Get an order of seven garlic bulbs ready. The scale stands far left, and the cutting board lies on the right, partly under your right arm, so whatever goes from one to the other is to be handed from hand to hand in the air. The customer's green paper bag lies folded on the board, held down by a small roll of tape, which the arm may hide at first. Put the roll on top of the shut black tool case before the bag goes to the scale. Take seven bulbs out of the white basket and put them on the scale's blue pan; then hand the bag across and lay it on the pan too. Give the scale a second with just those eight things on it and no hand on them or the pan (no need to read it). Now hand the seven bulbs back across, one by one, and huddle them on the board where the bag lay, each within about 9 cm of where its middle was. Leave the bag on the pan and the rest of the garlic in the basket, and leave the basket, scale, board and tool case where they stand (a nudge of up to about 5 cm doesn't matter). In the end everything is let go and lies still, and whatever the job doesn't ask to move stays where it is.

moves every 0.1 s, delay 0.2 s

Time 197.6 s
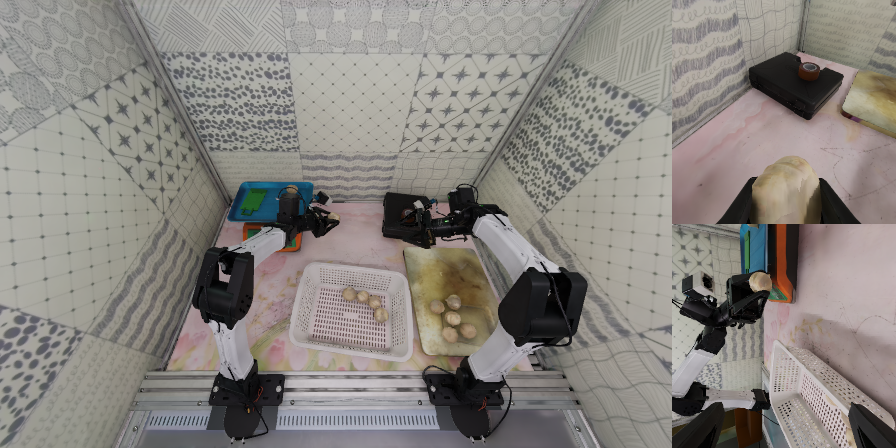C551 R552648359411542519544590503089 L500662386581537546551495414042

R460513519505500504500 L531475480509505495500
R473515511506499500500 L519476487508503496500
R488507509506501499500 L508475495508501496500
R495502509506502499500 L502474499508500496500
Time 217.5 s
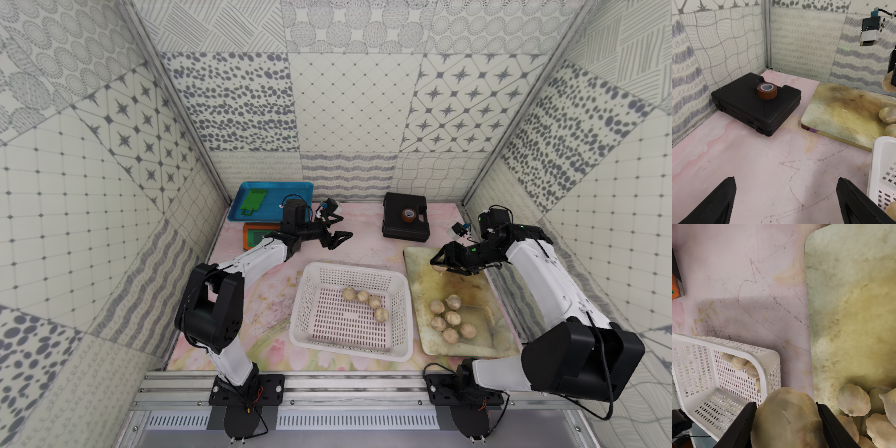C551 R582661335454586524586550486043 L510652369588529536539497408074

R559520447496501480500
R542529453496501488500
R529533461497501494500
R514526471498501499500
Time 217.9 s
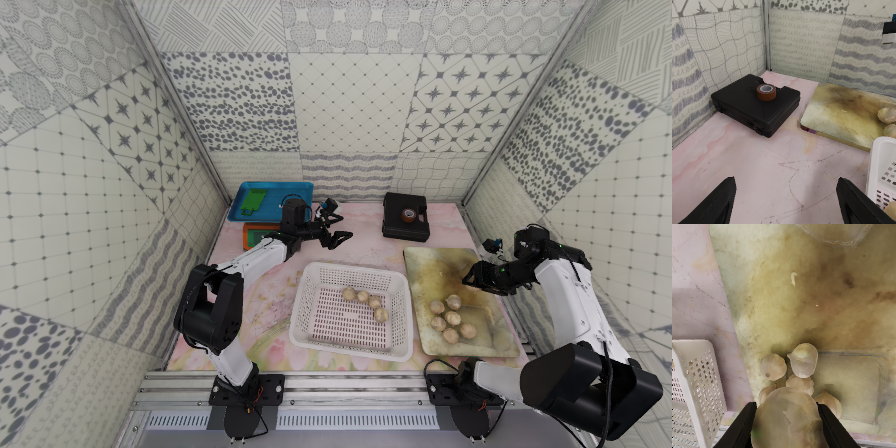C551 R604666321477594524593529478043 L510651369589529536538498408074

R506518477497503501500
R500506486
R498499491
R497496492
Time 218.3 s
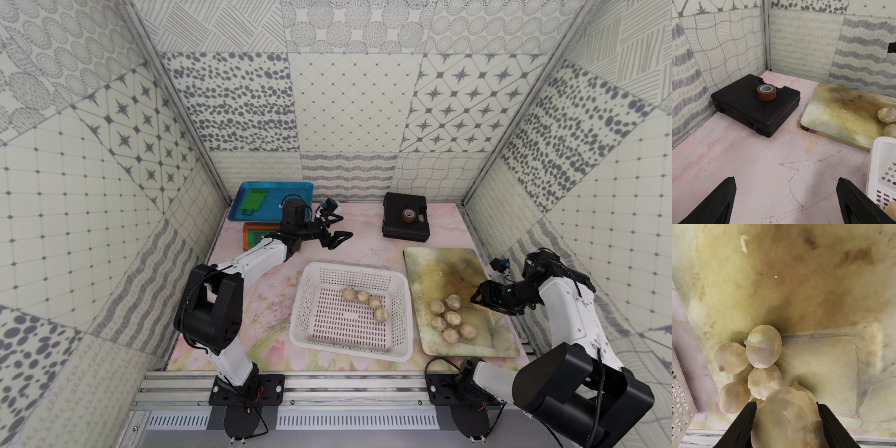C551 R610675313479596521593526474043 L510651369589529536538498408074

R497496492
R496496491
R496496491
R497497492
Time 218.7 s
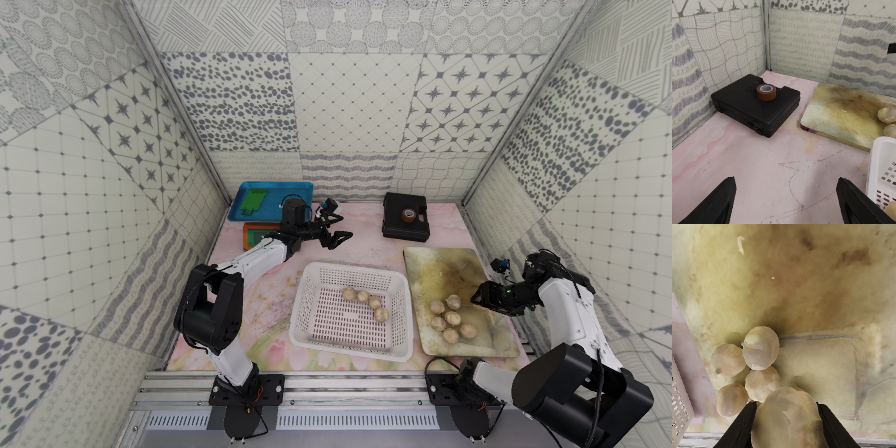C551 R610676313480596522593525474043 L510651369589529536538498408074

R497498493
R497500495
R498500497
hold
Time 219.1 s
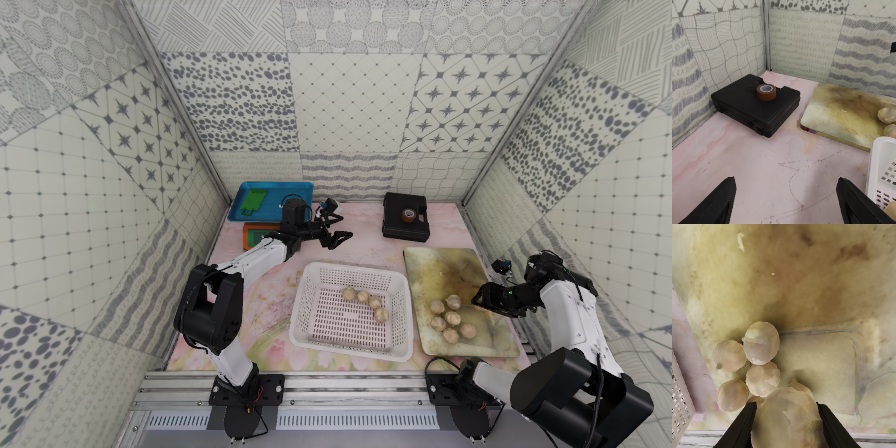C551 R610675311480596521593525473043 L510651369589529536538498408074

hold
hold
hold
R501503504504493499500
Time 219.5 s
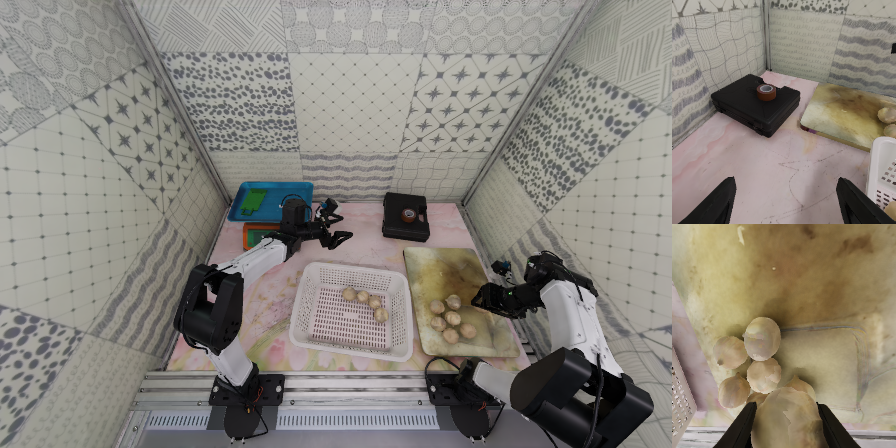C551 R609675310479596520593526473043 L510651369589529536538498408074

R503506507507485498500
R504515509510478497500
R504523511512474497500
R503534511509479498500
R503540510507485499500
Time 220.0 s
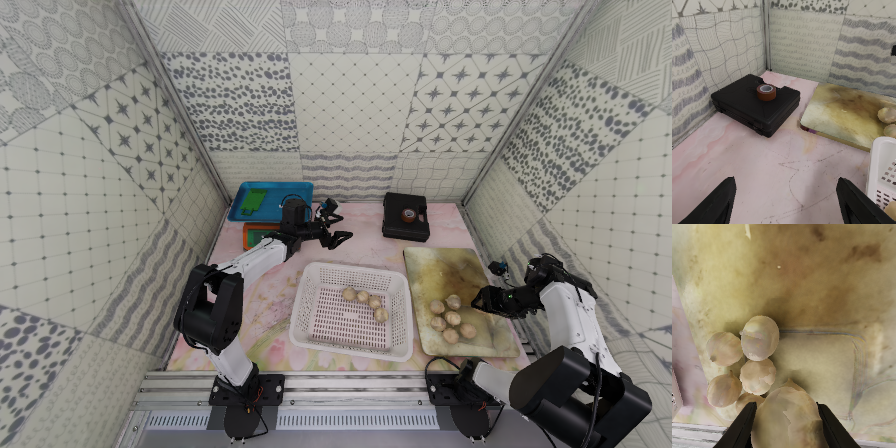C551 R610678310479595522596525486043 L510651369589529536538498408074

R502538508504493501500
R502532507503499501500
R501523507502500501500
R499519506502501502500
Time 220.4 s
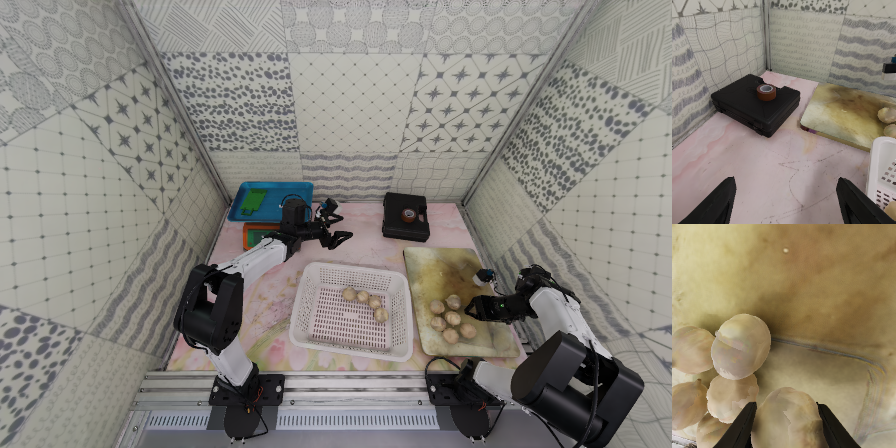C551 R610690310476595521597525500043 L510651369589529536538498408074

R498513504501501502500
R497509502500501503500
R497505503500500503514
R497505503500500503512
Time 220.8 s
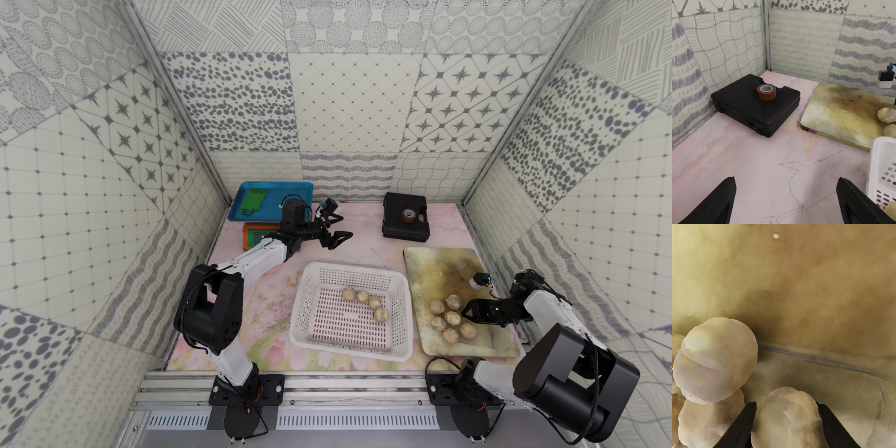C551 R610695310476595521597525500043 L510651369589529536538498408074

R497504503500501503508
R497504503
R497504502
R497504502
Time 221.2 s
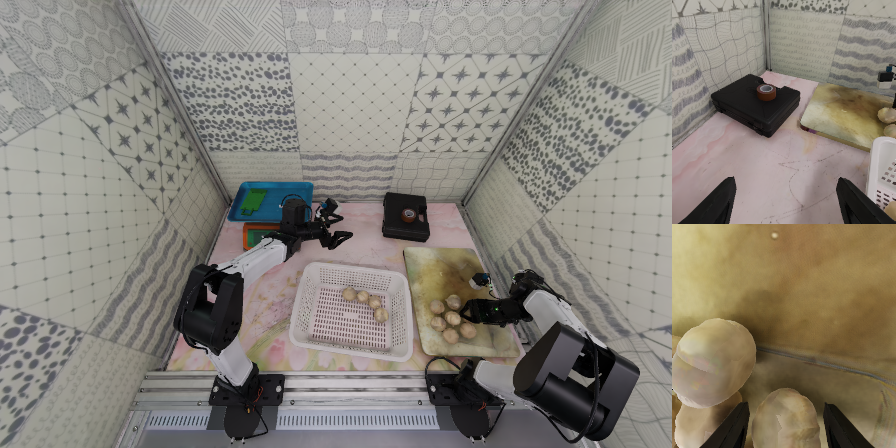C551 R610695310475595521597525500054 L510651369589529536538498408074

R497503501
R498502501
hold
hold
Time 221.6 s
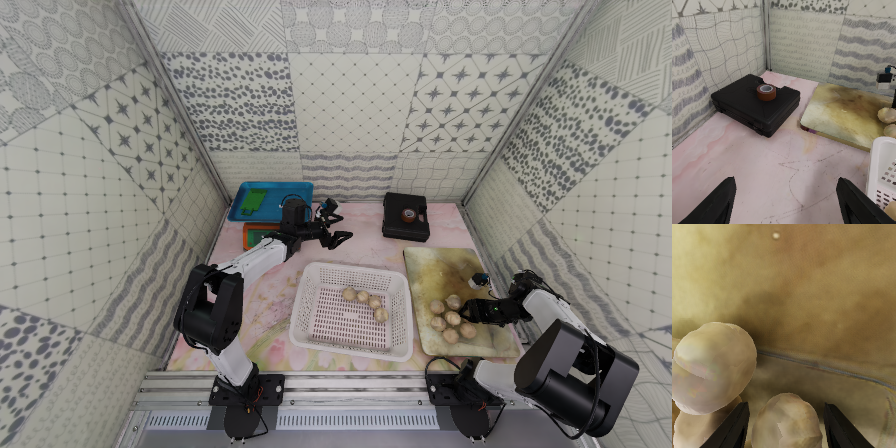C551 R610696310474594521596527500054 L510651369589529536538498408074

hold
hold
R497495495498500501500
R494490491496499503500
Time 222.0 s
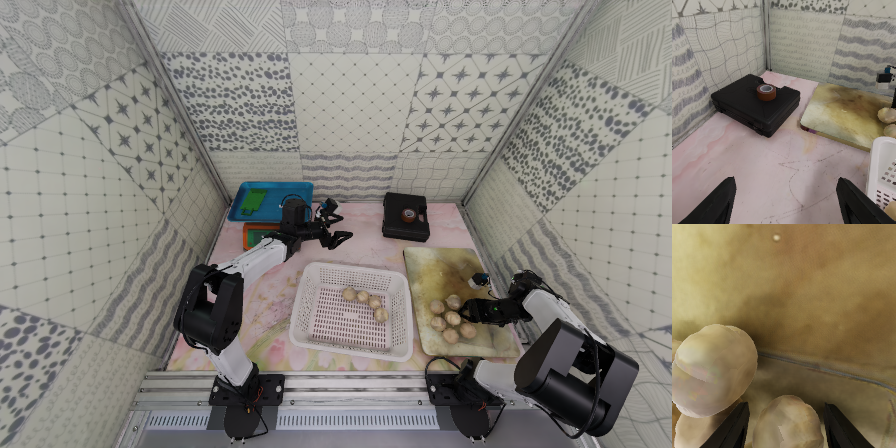C551 R609696311473594521596528499054 L510651369589529536538498408074

R492476489495500503500
R493462490494502503500
R496446493497506498506
R496438492497510493506
R487441488500513486521
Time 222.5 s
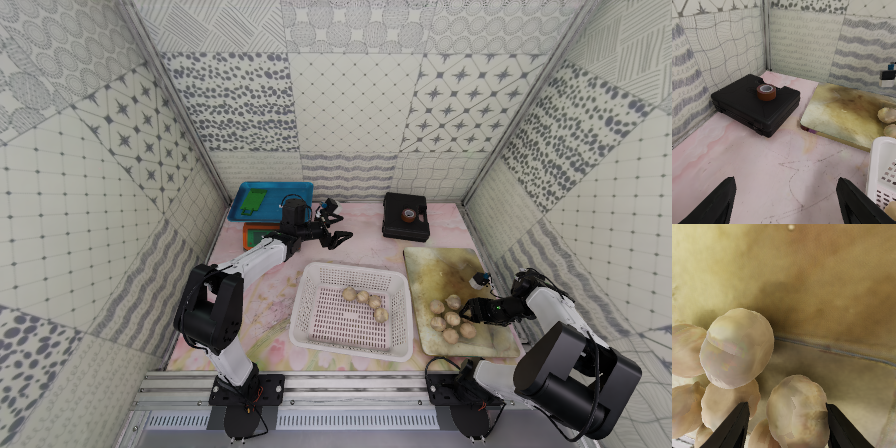C551 R608690309471594518595530496055 L510651369589529536538498408074

R479446485503515479518
R475458483505511479521
R479464486506509480512
R487475493505503485511
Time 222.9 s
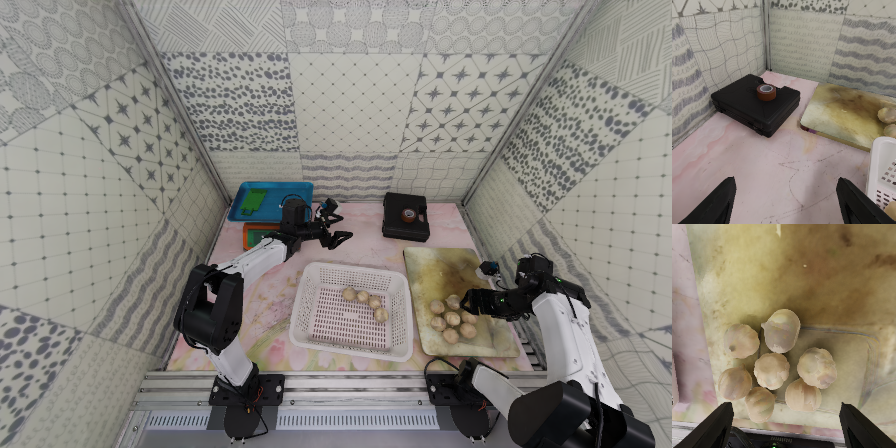C551 R602672308485595526598517492079 L510651369589529536538498408074

R491482498505497488505
R500488500504499492500
R505489501504501494500
R507490503504502495500
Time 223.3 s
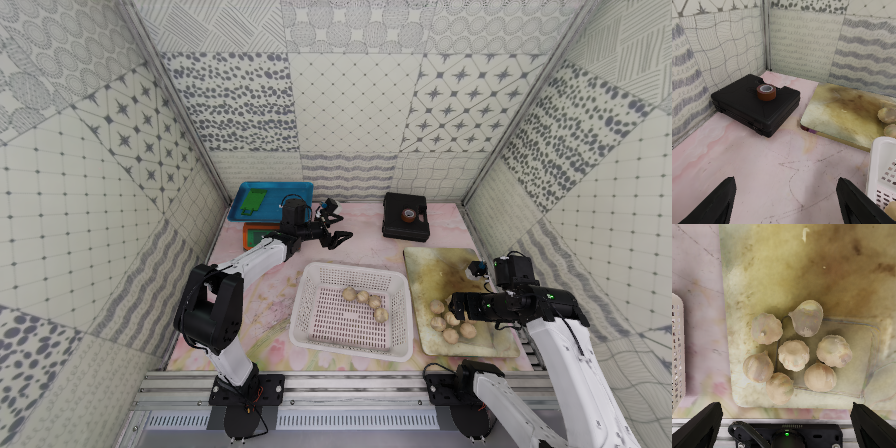C551 R593666305495595529600506497092 L510651369589529536538498408074

R507490503504502495500
R506490504504501495500
R506490504504501496500
R505492503504500497500
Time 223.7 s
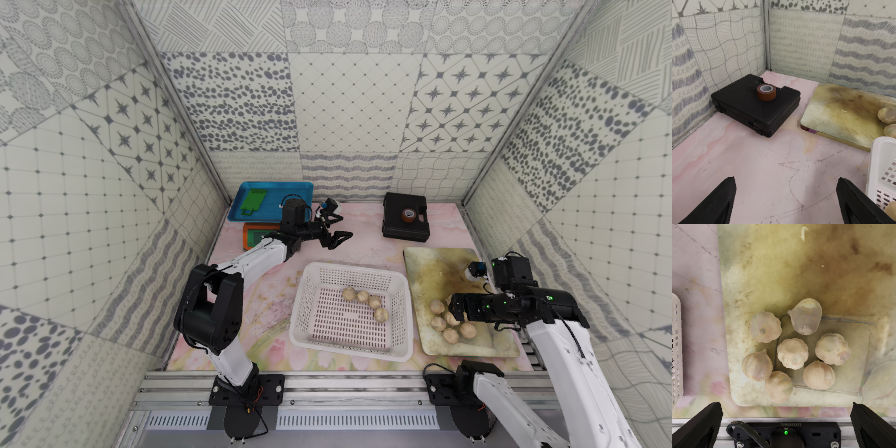C551 R594666305497595530600505496092 L510651369589529536538498408074

R504495502502500498500
R502498501
hold
hold
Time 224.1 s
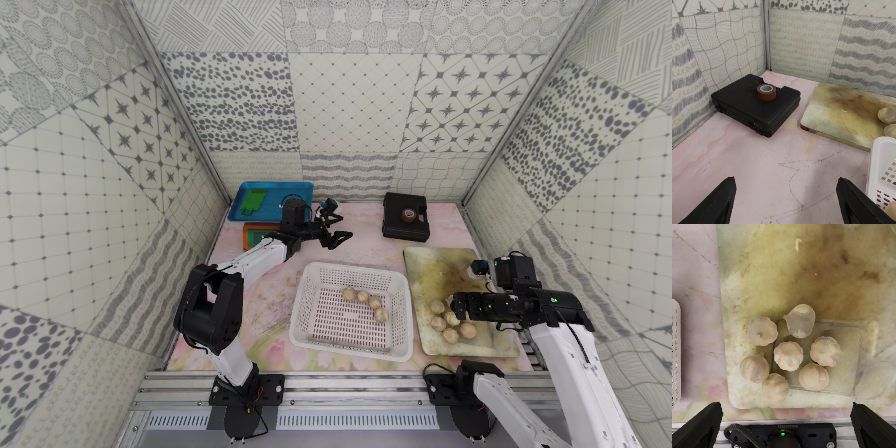C551 R594664305499595533600502495092 L510651369589529536538498408074

hold
hold
hold
hold
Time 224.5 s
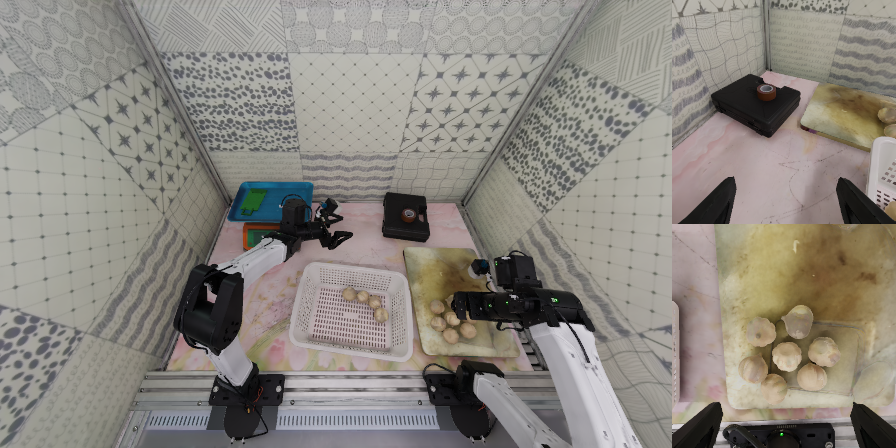C551 R595664305500595533600502495092 L510651369589529536538498408074

hold
hold
hold
hold
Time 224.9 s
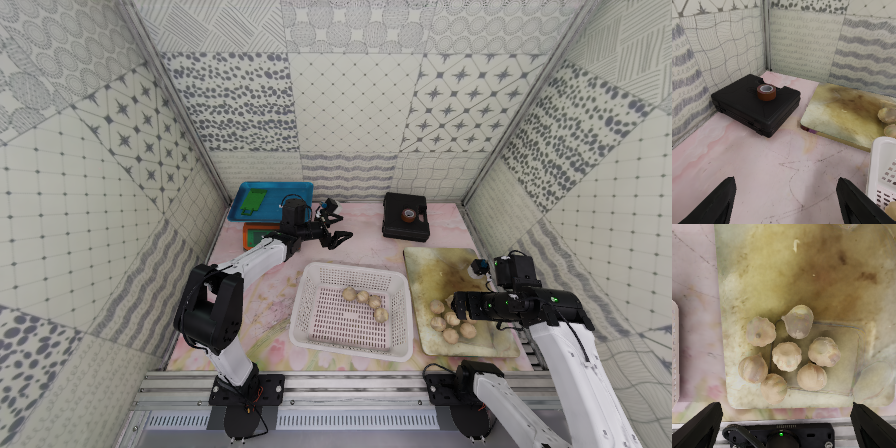C551 R595664305500595532600502496092 L510651369589529536538498408074

hold
hold
hold
hold
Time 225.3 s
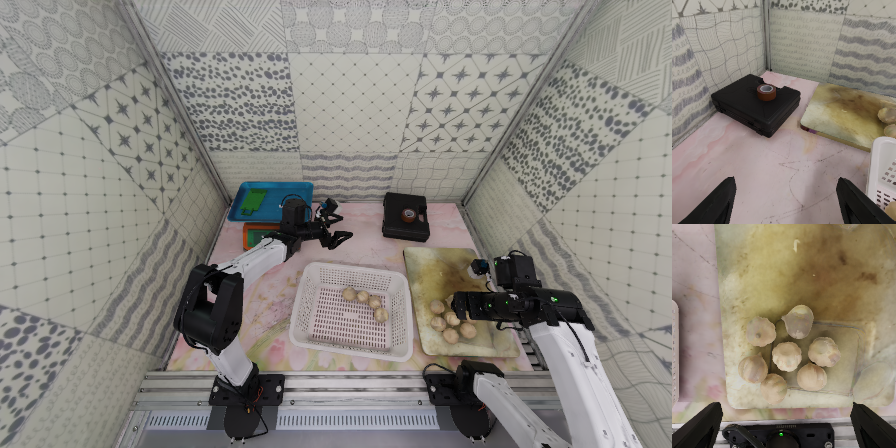C551 R595664305500595532600502496092 L510651369589529536538498408074

hold
hold
hold
